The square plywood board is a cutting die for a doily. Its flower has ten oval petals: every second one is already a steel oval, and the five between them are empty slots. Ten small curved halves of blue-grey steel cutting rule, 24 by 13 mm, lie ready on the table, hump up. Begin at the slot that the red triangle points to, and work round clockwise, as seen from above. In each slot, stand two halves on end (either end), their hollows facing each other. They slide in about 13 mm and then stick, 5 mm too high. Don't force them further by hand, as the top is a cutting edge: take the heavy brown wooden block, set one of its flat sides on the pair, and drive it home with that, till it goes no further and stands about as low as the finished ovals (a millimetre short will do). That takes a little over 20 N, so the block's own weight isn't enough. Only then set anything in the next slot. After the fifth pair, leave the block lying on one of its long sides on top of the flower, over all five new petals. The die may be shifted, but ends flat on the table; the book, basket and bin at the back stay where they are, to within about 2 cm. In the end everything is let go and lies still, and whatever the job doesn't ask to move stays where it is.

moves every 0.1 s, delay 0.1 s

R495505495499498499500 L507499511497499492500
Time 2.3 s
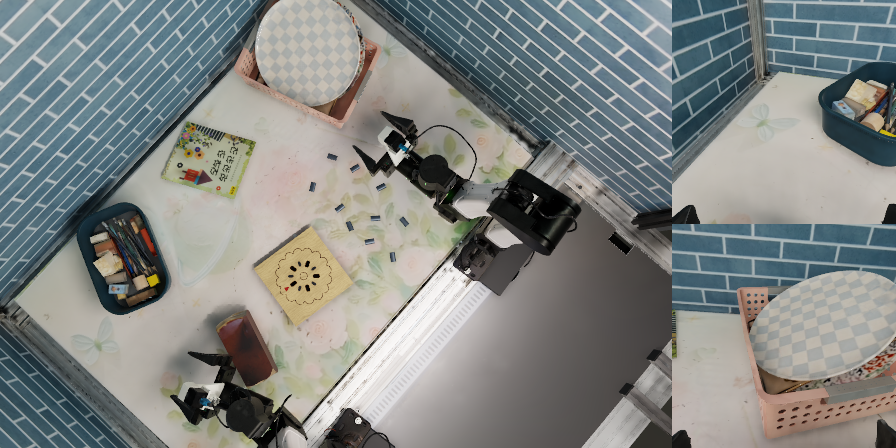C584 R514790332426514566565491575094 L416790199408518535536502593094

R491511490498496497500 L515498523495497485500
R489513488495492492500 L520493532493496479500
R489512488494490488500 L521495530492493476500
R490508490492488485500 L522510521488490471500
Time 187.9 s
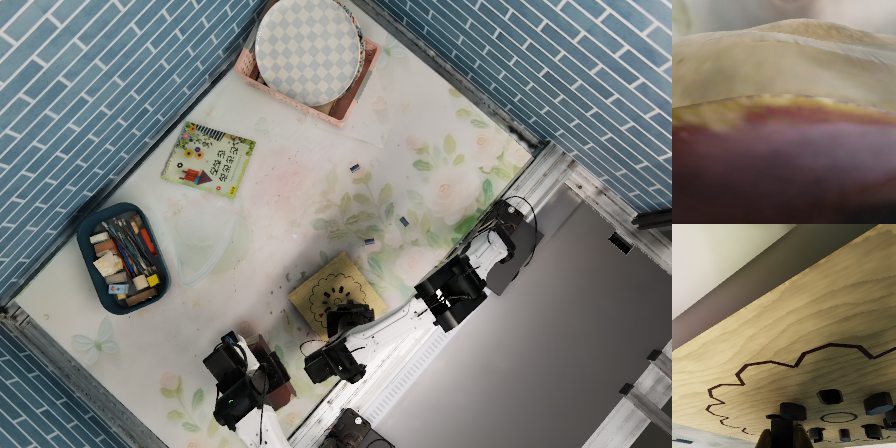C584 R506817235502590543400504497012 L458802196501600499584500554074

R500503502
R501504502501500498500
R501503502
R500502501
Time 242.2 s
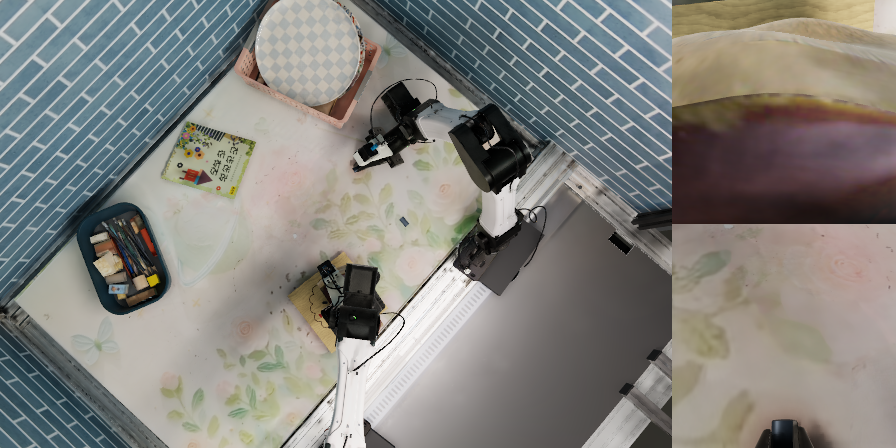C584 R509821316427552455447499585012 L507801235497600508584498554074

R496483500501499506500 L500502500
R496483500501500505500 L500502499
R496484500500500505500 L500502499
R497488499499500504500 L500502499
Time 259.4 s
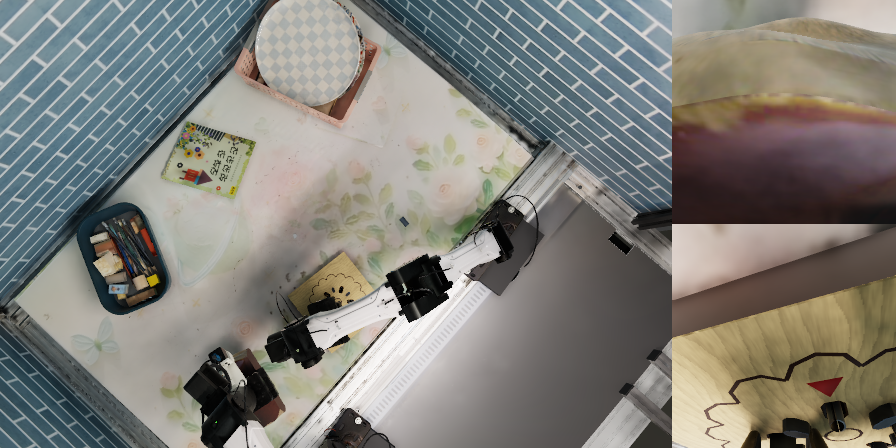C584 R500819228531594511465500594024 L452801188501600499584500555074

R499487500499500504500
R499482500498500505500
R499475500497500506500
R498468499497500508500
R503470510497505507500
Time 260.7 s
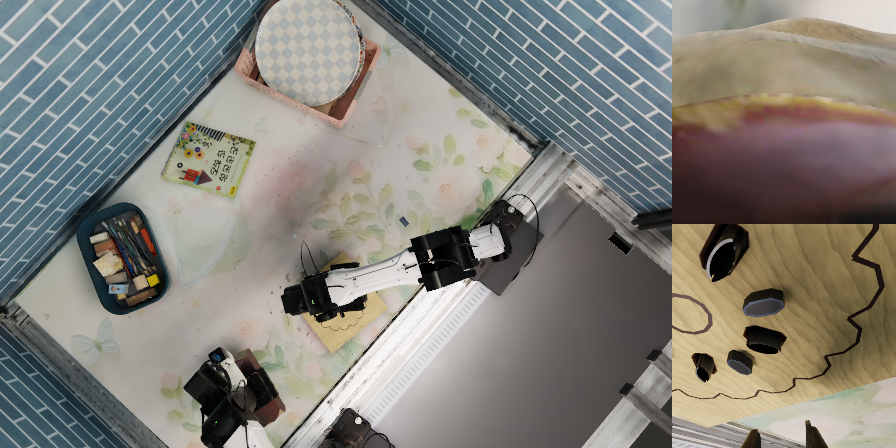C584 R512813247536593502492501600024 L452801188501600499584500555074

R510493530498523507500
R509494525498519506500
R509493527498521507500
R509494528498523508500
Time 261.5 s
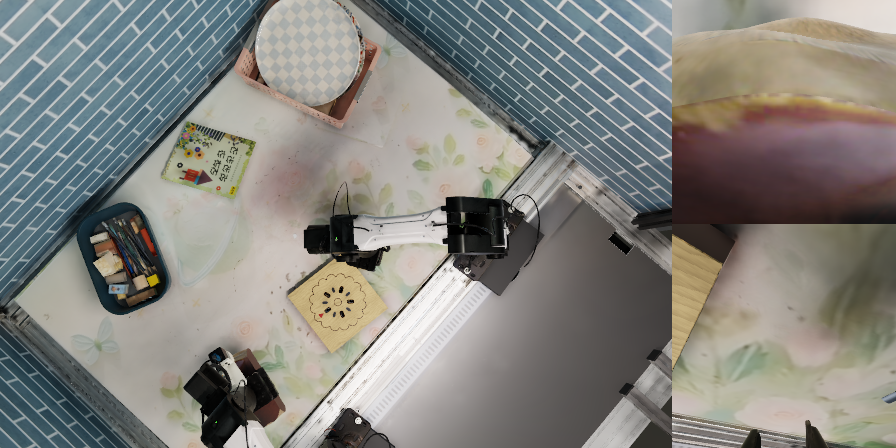C584 R521812265530594486531504595024 L452801188501600499584500555074

R514495534500528509500
R510496531500527510500
R508497526501524510500
R505498520501520509500
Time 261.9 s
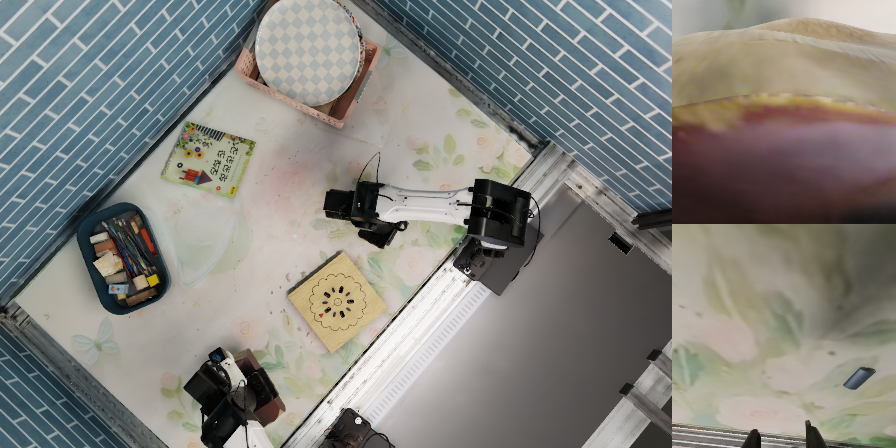C584 R528812276521595478555506583024 L452801188501600499584500555074

R503498517501516507500
R501499514501513505500
R501500513501511504500
R502500510501509504500
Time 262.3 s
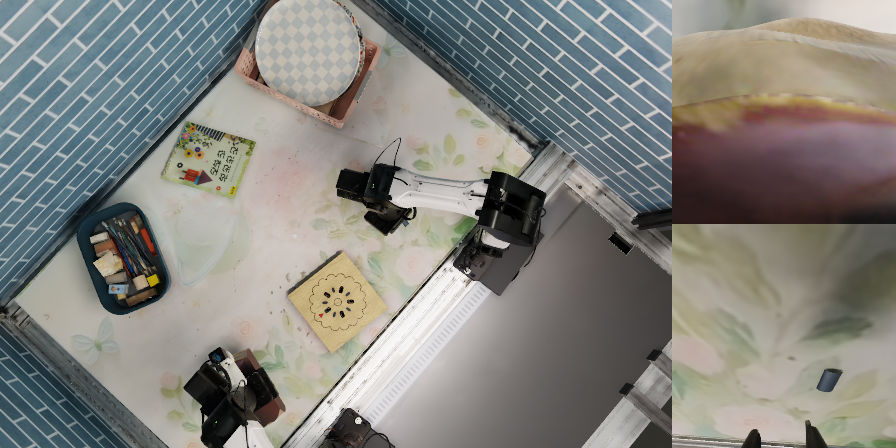C584 R530812282515596476567508574024 L452801188501600499584500555074

R503499509501508503500
R503499509501508503500
R502498509501508504500
R503499509501508504500
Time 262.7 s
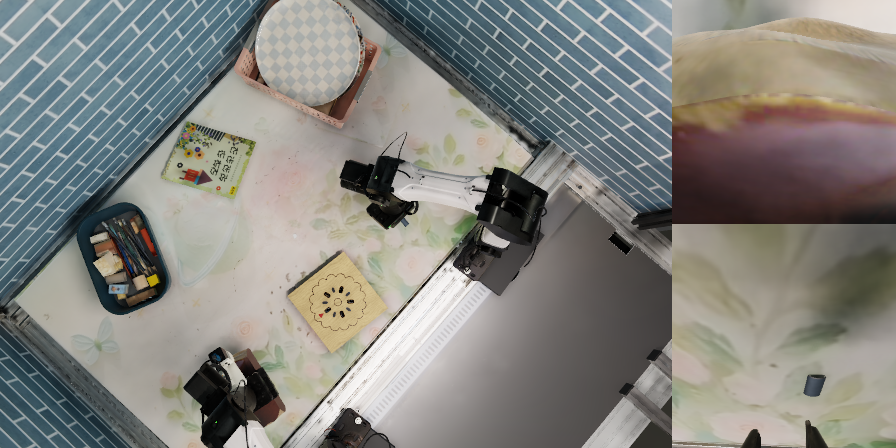C584 R531813285514596474572508569024 L452801188501600499584500555074

R501498506501506504500
R499497503502504504500
R498497502502503504500
R498497501502502504500
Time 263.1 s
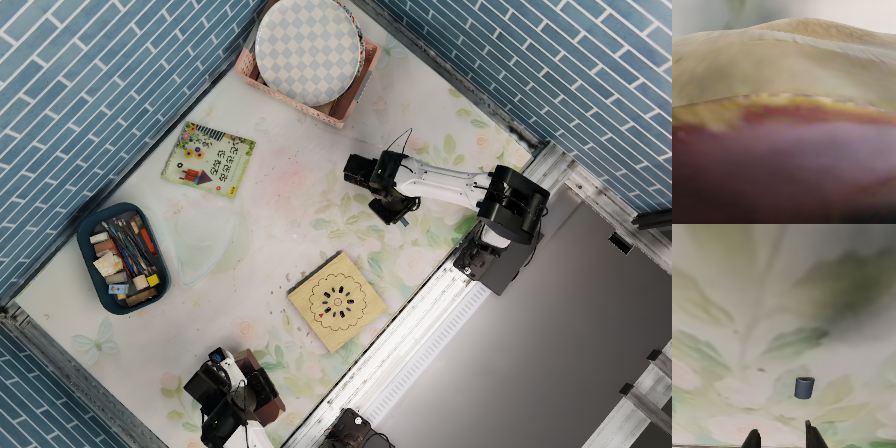C584 R532813286513595473574508566024 L452801188501600499584500555074

R498496501502502504500
R499497501502502504500
R499497501501502503500
hold
hold
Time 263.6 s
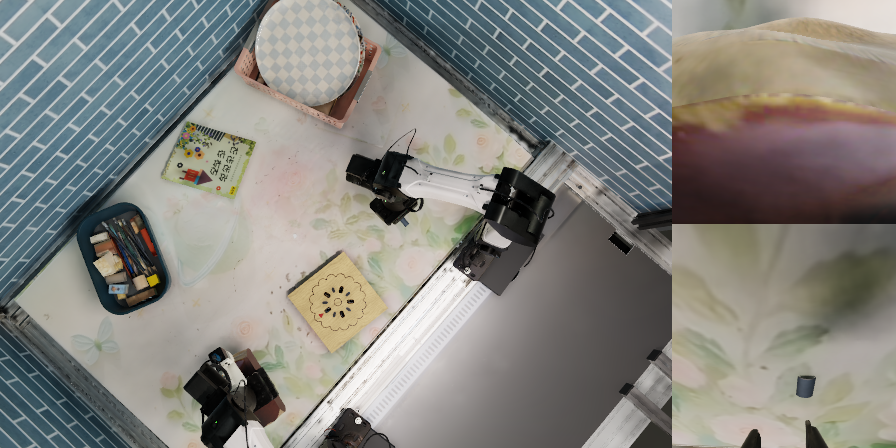C584 R532812286510596475575510566024 L452801188501600499584500555074

hold
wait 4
R504510499498500495500
R508520499496501491500
R511527497495501487500
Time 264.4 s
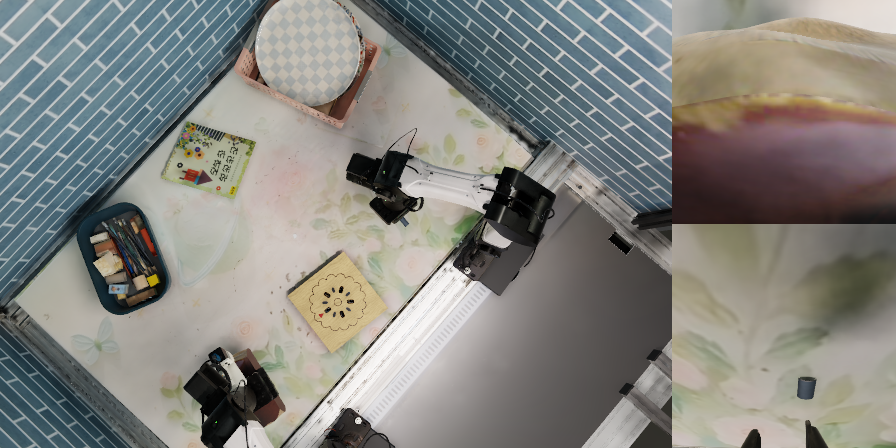C584 R532813287510596474576509565024 L452801188501600499584500555074

R513529496494500486500
R511523495495500488500
R509517496496500491500
R507513497497500493500
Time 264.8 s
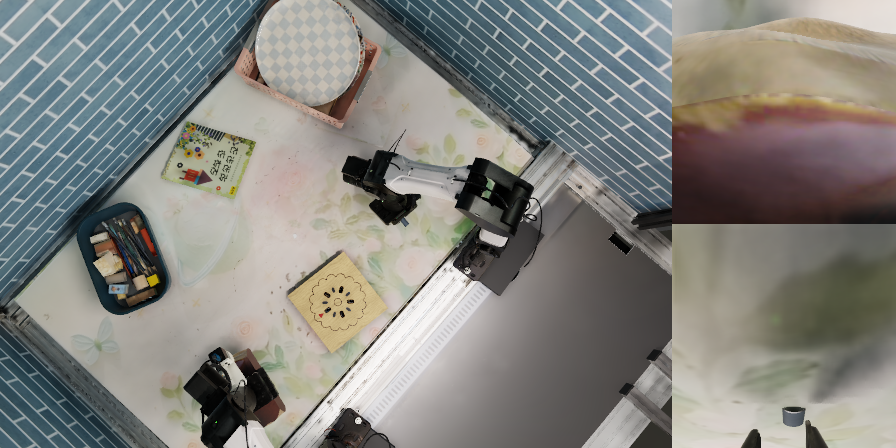C584 R535821286522592469577503564024 L452801188501600499584500555074

R507511497497500493500
R507510497497500494500
R507508497498500494500
R505506498498500496500
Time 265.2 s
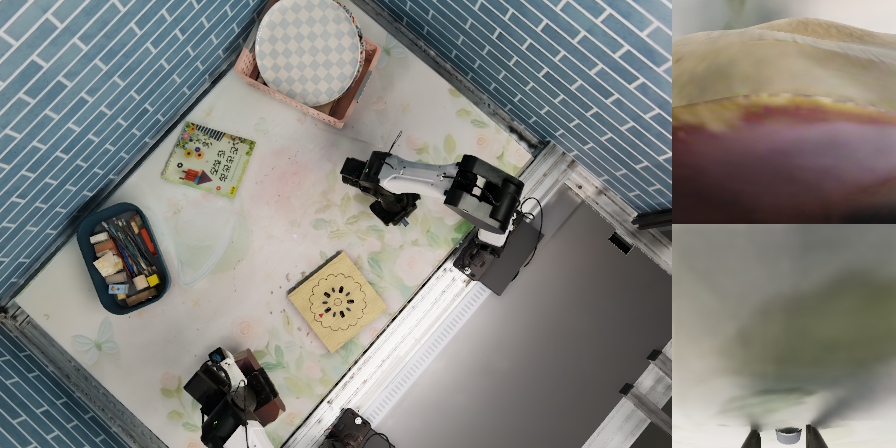C584 R536823285526591467577501564024 L452801188501600499584500555074

R505504498498500496500
R504504498499499497495
R504504498499499497495
R504504498499499497495
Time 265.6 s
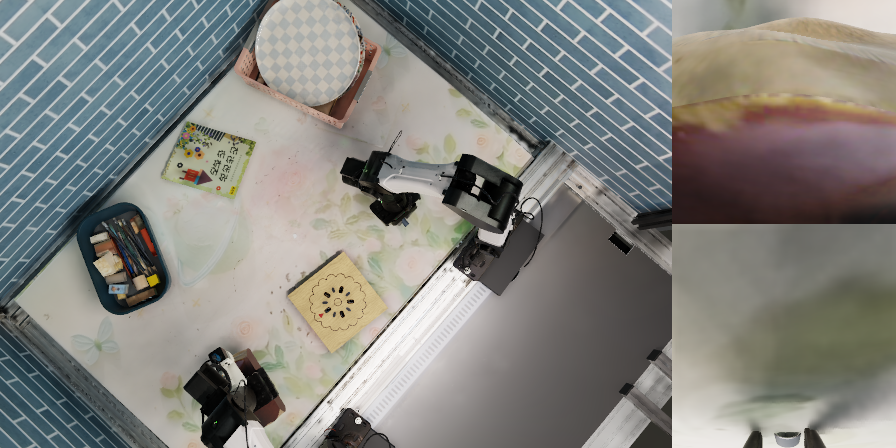C584 R537824285527590466577501563021 L452801188501600499584500555074

R504504498499499497495
R504504498499499497495
R503504499499499497495
R502504499499499498495
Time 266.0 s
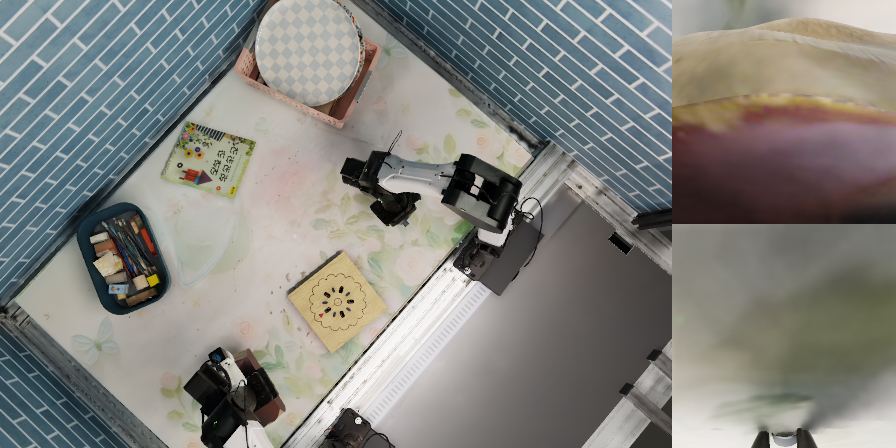C584 R537824285528590466577500563014 L452801188501600499584500555074

R502503499500500499495
R501503500500499500495
R501503500500499500495
R501503500500499500495
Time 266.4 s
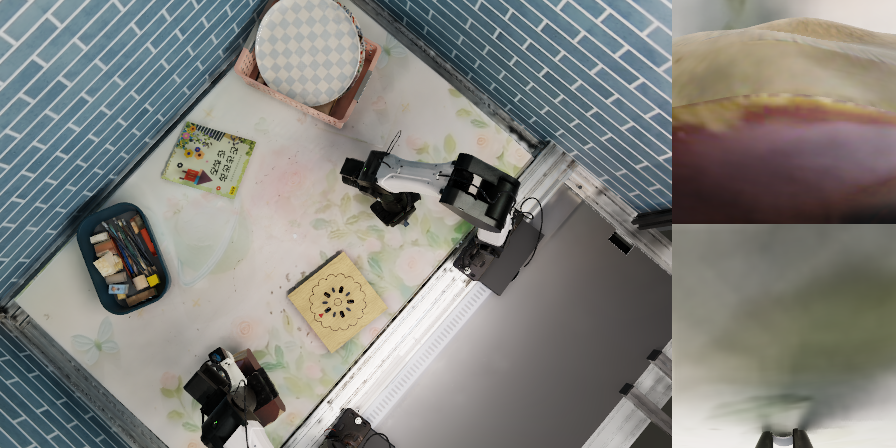C584 R537824285529589465577500563011 L452801188501600499584500555074

R494491503504499507508
R487478506507499514500
R487478506507500513500
R488480507505500511500
